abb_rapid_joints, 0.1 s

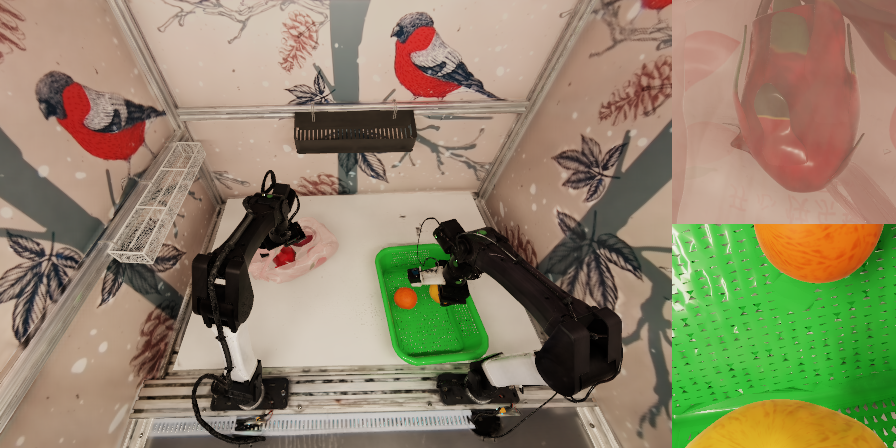R joints 16 81 67 -75 -1 -65, 222 -236 147, -1 2 -100, 99 -13 -1, 67. L joints -12 109 96 -68 -6 -41, 389 239 150, 16 9 -98, 49 -87 0, 93. Camera -110 65 880, 63 0 -78, -2 -100 -2
T_ROB_R: MoveAbsJ [15.9,80.9,66.5,-74.9,-1.2,-65.3], vmax, fine, tool0;
T_ROB_R: g_MoveTo 67.5;
T_ROB_L: MoveAbsJ [-12.0,108.8,95.9,-68.2,-6.0,-40.6], vmax, fine, tool0;
T_ROB_L: g_MoveTo 93.5;

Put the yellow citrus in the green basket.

T_ROB_R: MoveAbsJ [15.0,80.0,56.0,-65.2,0.4,-68.2], vmax, fine, tool0;
T_ROB_R: g_MoveTo 27.4;
T_ROB_L: MoveAbsJ [-11.9,107.9,97.2,-67.1,-7.2,-41.7], vmax, fine, tool0;
T_ROB_L: g_MoveTo 94.3;
